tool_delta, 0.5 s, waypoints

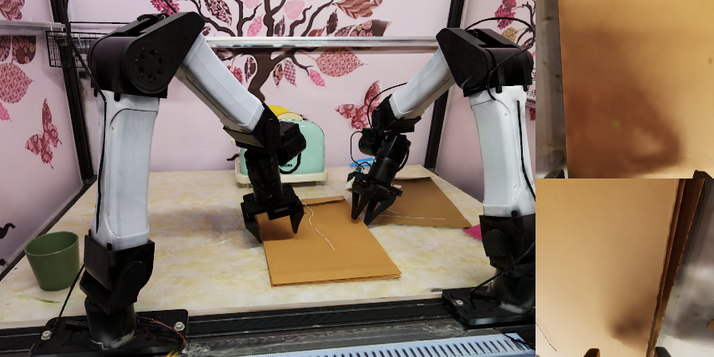R 217 364 759, -40 88 -25, 88 45 15, 33. L 20 367 687, 18 96 22, 96 -21 16, 72. Camera 399, 0 34 94, 100 0 0

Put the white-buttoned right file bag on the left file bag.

R499508502496498501501 L499492500502501499501
